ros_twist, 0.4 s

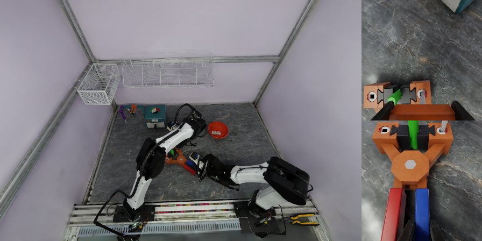R 227 -13 32, 47 61 -64, 79 -62 -1, 16. L 349 82 111, 31 41 -86, 75 -66 -4, 66. Camera -106 77 873, 63 -2 -78, -3 -100 0

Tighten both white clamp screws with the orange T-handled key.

right_twist: {linear: {x: 0.000, y: 0.000, z: 0.000}, angular: {x: 0.00, y: 0.01, z: 0.00}}
right_gripper: {position: 0.000}
left_twist: {linear: {x: -0.002, y: 0.000, z: -0.001}, angular: {x: 0.00, y: 0.00, z: 0.00}}
left_gripper: {position: 0.050}
